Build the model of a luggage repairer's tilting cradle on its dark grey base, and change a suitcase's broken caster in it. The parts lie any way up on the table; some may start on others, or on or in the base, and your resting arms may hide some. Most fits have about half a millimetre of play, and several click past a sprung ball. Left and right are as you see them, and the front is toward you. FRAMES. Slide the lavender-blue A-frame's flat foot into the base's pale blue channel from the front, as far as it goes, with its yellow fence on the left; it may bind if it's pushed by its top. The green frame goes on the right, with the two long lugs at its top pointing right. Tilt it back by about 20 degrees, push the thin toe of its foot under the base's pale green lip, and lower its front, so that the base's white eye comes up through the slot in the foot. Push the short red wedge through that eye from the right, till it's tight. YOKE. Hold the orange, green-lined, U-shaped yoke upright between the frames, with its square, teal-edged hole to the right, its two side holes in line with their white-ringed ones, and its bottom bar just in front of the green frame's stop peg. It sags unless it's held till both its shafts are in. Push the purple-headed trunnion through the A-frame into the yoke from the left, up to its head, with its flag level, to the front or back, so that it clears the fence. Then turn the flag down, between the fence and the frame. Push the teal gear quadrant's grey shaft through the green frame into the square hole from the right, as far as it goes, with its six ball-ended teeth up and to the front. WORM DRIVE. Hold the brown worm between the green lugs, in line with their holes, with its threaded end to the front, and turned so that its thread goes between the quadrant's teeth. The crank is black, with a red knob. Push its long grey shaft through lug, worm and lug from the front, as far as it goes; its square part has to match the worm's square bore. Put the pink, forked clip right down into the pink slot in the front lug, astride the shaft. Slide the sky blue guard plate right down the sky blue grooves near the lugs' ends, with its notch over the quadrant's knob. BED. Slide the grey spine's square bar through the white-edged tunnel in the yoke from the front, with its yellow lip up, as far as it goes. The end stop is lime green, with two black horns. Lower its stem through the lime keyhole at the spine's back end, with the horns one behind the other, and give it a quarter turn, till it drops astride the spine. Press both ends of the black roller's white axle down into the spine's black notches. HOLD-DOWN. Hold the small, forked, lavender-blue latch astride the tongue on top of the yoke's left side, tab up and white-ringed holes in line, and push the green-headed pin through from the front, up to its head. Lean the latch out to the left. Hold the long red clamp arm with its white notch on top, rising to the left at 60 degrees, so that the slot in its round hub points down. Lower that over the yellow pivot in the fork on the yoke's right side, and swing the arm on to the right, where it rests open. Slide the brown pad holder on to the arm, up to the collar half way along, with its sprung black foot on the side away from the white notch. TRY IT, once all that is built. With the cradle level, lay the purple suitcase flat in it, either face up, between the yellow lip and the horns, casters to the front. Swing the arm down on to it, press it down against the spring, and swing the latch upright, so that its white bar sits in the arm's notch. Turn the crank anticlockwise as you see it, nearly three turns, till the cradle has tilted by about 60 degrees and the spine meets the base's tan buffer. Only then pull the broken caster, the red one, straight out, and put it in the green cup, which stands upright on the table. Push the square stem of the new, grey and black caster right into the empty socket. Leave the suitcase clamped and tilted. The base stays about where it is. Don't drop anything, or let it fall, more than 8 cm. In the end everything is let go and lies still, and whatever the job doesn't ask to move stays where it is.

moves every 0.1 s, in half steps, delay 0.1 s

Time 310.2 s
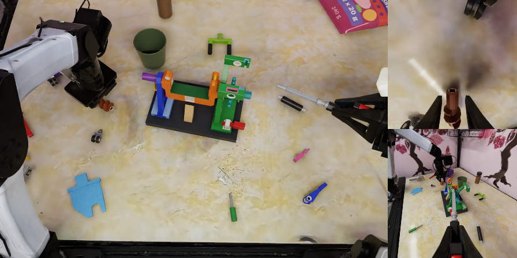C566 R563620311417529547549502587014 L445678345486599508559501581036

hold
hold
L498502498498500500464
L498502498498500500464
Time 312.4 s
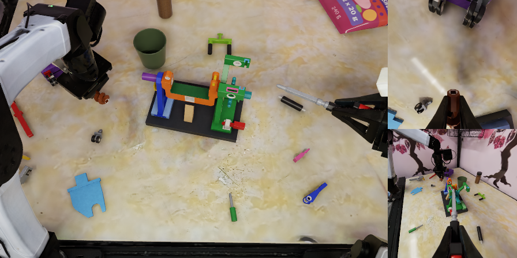C566 R563620311417529547549502587014 L444669344486599508559502581017

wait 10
L500486498
L499470496496498501490
L500438498498498500490
R500500502 L499414494
L498394486500500500490
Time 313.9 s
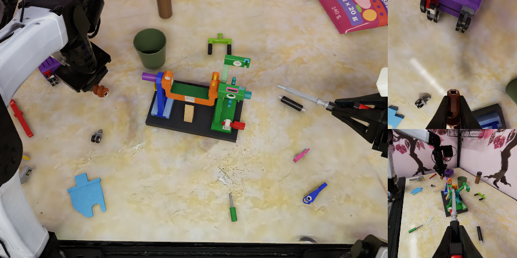C566 R563620311417529547549502587014 L445662347487599511559499581017

L497380478500500498490
R498500500 L511370472505504493490
L524360471509510489490
L566382479513524476490
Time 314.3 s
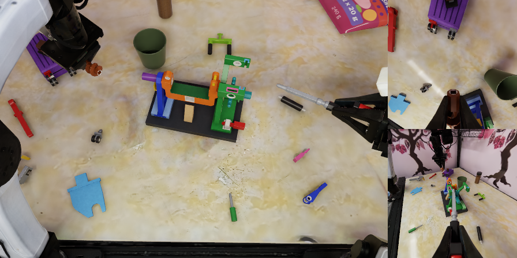C566 R564620312417529547550501587014 L446643350488598517559493580017

L604406493514538466490
R496500499 L641452502511550460490
L657482512511554456490
L661506514509556457490
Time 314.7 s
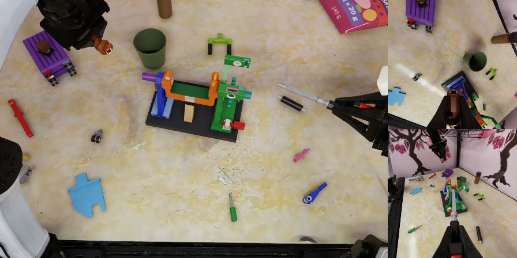C566 R564620312417529547550501587014 L460627350505596529570476567017

R498502496 L664512517509558457490
R498504498 L667512511511560456490
R498504498 L668510505511560456490
R498504498 L669500494512562454490
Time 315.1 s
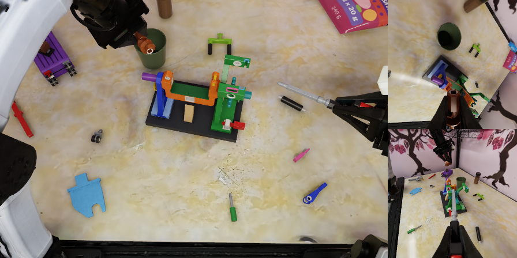C566 R564620312417529548550501586014 L482627350529591529580460545017

R498504498 L665500485512562454490
R498504498 L664498475512564454490
R498504498 L661496465512566454490
L658494458512566454490
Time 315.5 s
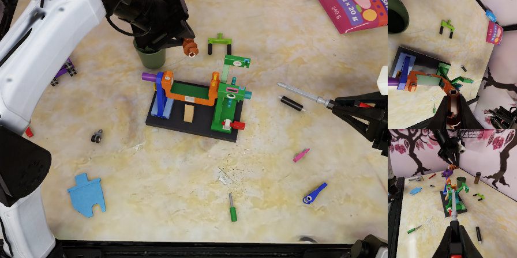C566 R563620312417529548550501587014 L505625347553582523580443518017

L651492450512564456490
L608516464508546467490
L566542481503528477490
L532552496498514486490
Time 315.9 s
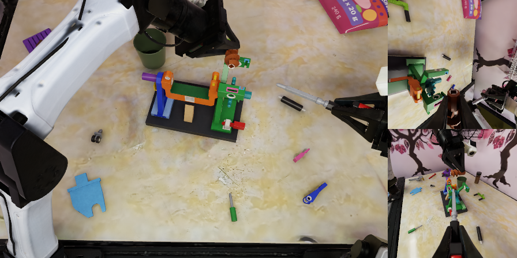C566 R563620312417529547550501587014 L524625339569571511572431494017

L515542504499508490490
L513520506501506490490
L509514505499506490490
L508510503499506490490
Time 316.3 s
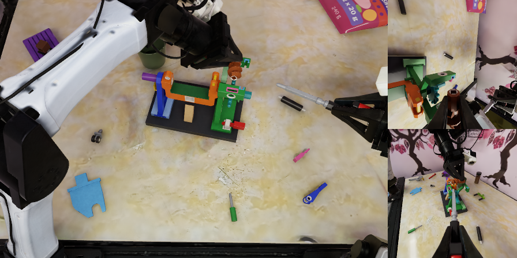C566 R563620312417529547550501587015 L526631339569571509572431493017

L506510501497506490490
L508508501497506490490
L508506501497506490490
L508506499497506490490
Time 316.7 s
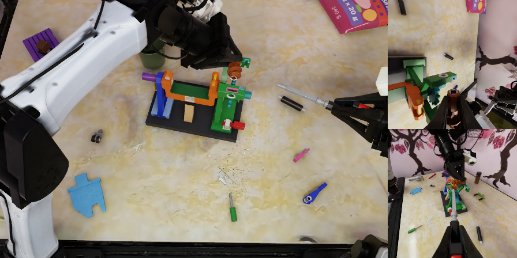C566 R563620312417529547550501587015 L526632339570571509572431493017

L508506499497506490490
L506506499497504492490
L506502499499504494490
L504502499
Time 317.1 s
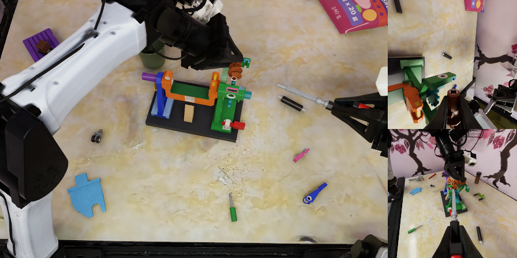C566 R563620312417529547550501587015 L526632339572569507569428493017

hold
L500504500
L498504500
hold
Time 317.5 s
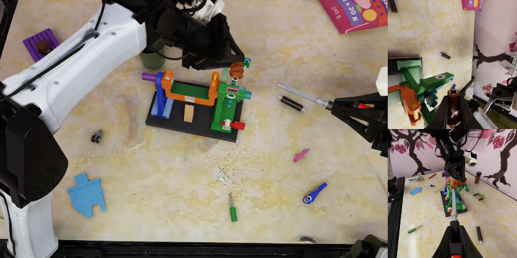C566 R563620312417529547550501587015 L527632339573568506568427492017

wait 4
L498506500
L498508500498500502490
L498510500
L498508500500500502490
L498508500
L498506500
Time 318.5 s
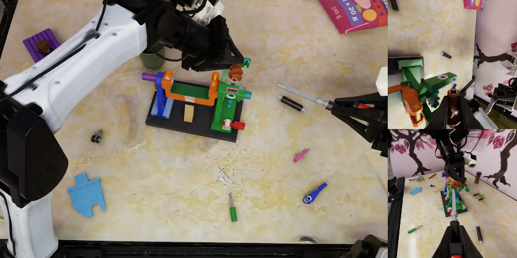C566 R563620312417529547550501587015 L526634339573568506569428492017

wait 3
L500502502
L502506504
L500508502
L500510502
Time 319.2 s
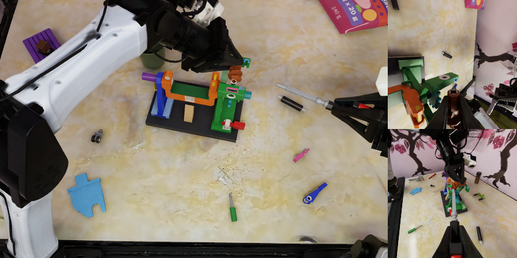C566 R563620312417529547550501587015 L526634339573568506569428492017

L501510504
L503506508
L504502512504500501490
L504500514508500499490
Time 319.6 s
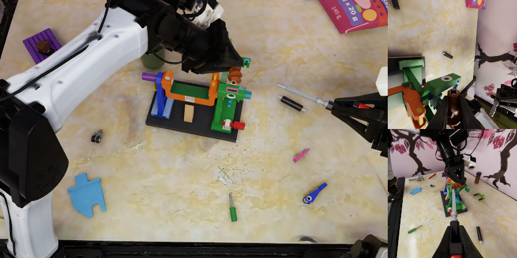C566 R563620312417529547550501587015 L526636339573569505569428492017

L505496511512500498490
L507494509516500496490
L504498503516500498490
L504492503518500498490
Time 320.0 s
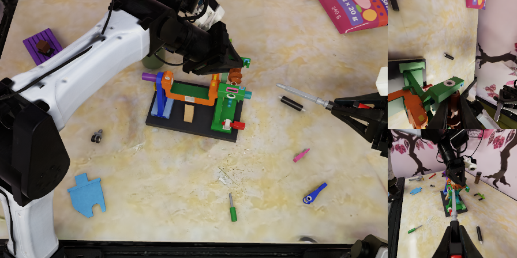C566 R563620312417529547550501587015 L527638340573568506568427490017

L502490500516498498490
L500492500514498500490
L500488500512498500490
L500482500510498499490
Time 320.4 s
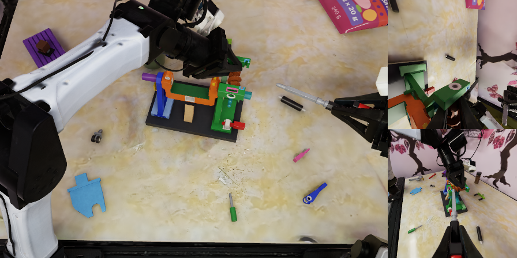C566 R563620312417529547550501587015 L527641340574567508567427488017

L500486500510498501490
L500490498508498501490
L500492498508498501490
L500496498506498501490
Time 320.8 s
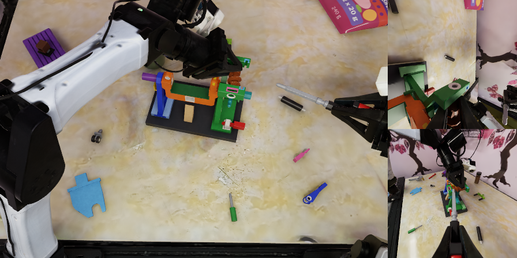C566 R563620312417529547550501587015 L527640340574566509567427487017

L500496498506498503490
L500496498504498503490
L498496498504498503490
L498496498504498503490
L498496498504498503490
L500496498504498503490
L498496500504496503490
L498496498
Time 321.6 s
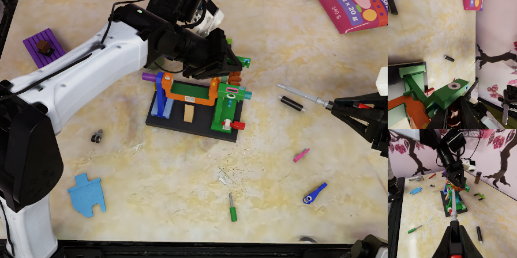C566 R563620312417529547550501587015 L527640340575566509566427486017

hold
hold
hold
hold
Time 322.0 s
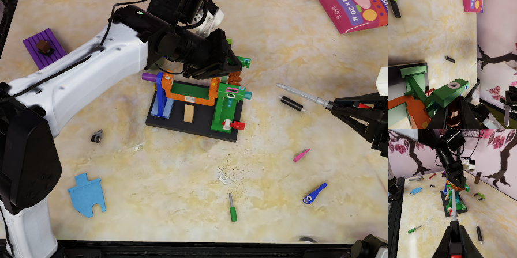C566 R563620312417529547550501587015 L527640340574567512568428485017

hold
R500482500498500500490
R500466498492500503490
R502434498488502502490
R504410499484504500490
R496420497460510489490
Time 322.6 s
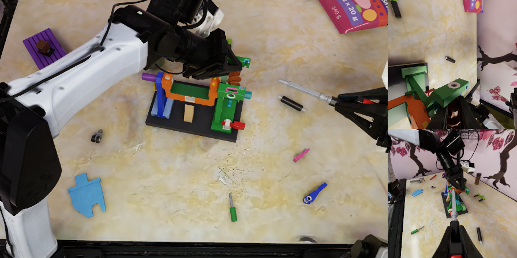C566 R563614312417530547550502587015 L527640340573567512568428485017

R485442490435514482490
R475506491412522471490
R475560495401532464490
R486600498397548455490
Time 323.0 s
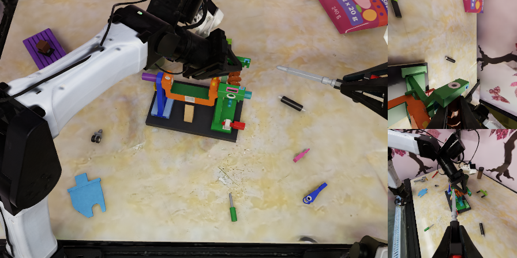C566 R559604312422548540553516583015 L527640340573567512568428486017

R496606502406560444490
R508588513425576435490
R513574521444586429490
R516552532471600429490
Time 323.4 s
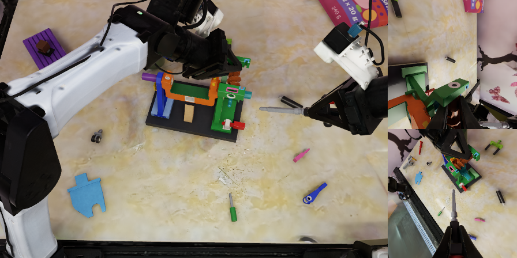C566 R552621309445581522573534559014 L527640340573567512568428486017

R516534546493608430490
R507506558523614441490
R500482566544616450490
R484456567569614469490
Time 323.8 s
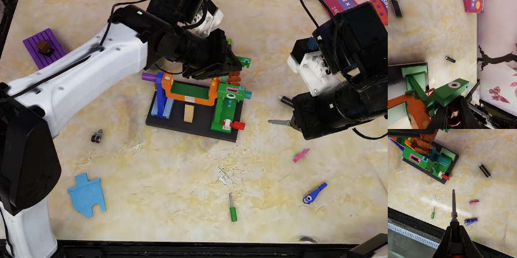C566 R549628309486596526597508523014 L527640340573567512568428486017

R472434566585608485490
R459412556598598506490
R450396547607588520490
R441384530610576540490
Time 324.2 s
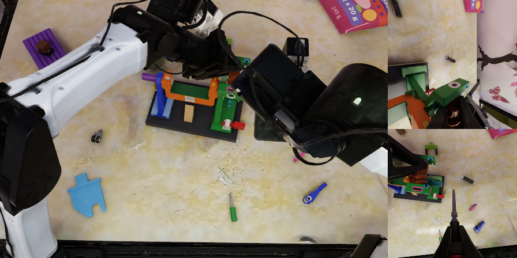C566 R540623310511583554599498484014 L527640340573567512568428486017

R434376517612566552490
R431374495608554571490
R427372479605544581490
R423418468594532585490
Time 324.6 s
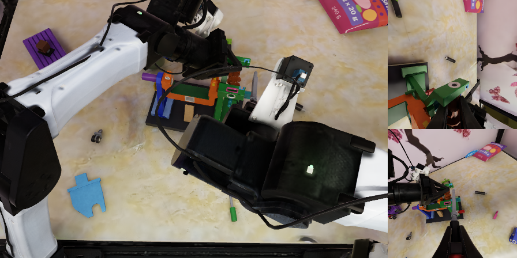C566 R527611306510555583590531468014 L527640340573567512568428486017

R419468464585526582490
R437544480559520555490
R451590496541514533490
R483598508527512521490
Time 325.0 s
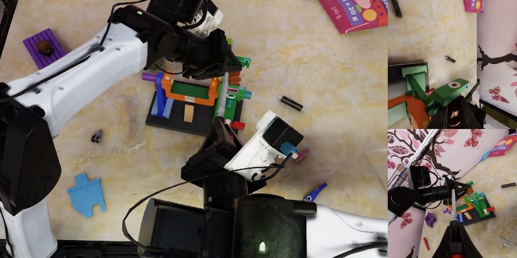C566 R515614298502530595573565478015 L527640340573567512568428486017

R499590510520510514490
R509568509518510512490
R513556508517508508490
R517540508517508504490
